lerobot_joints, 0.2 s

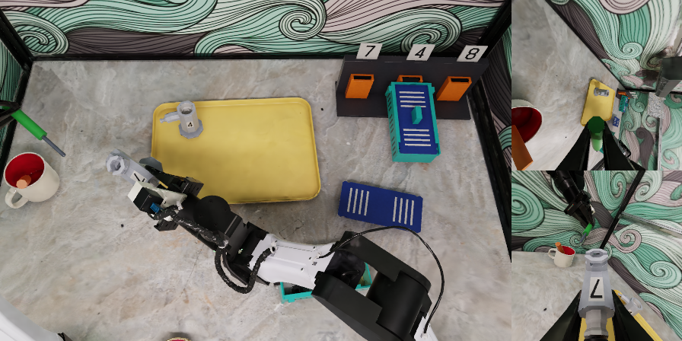R joints 58 123 69 52 5 -25, 326 196 183, 60 80 -3, 73 -54 43, 36. L joints 35 116 108 -64 55 -8, 440 438 233, 61 -57 -55, 22 -54 81, 18. Camera 3 2 901, 43 -1 -90, 0 -100 0
{"right_j1.pos": 58.3, "right_j2.pos": 122.7, "right_j3.pos": 68.8, "right_j4.pos": 51.8, "right_j5.pos": 5.3, "right_j6.pos": -24.5, "right_grip.pos": 38, "left_j1.pos": 35.0, "left_j2.pos": 115.6, "left_j3.pos": 108.4, "left_j4.pos": -64.3, "left_j5.pos": 54.9, "left_j6.pos": -8.4, "left_grip.pos": 19}

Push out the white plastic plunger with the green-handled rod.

{"right_j1.pos": 49.9, "right_j2.pos": 123.6, "right_j3.pos": 69.1, "right_j4.pos": 48.1, "right_j5.pos": -14.6, "right_j6.pos": -16.7, "right_grip.pos": 0, "left_j1.pos": 37.0, "left_j2.pos": 111.2, "left_j3.pos": 102.5, "left_j4.pos": -53.6, "left_j5.pos": 52.0, "left_j6.pos": -2.4, "left_grip.pos": 0}
